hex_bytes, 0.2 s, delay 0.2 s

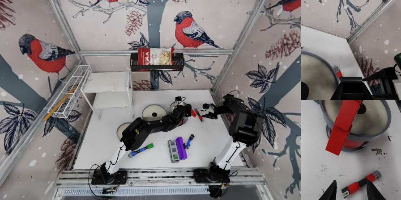R 391 761 517, -63 72 28, 16 -23 96, 44. L 271 697 532, 64 21 74, 65 -66 -38, 25. Camera 879, 0 76 65, 100 0 0

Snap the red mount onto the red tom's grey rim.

7C883B80581081A854878800800800800800800FFF
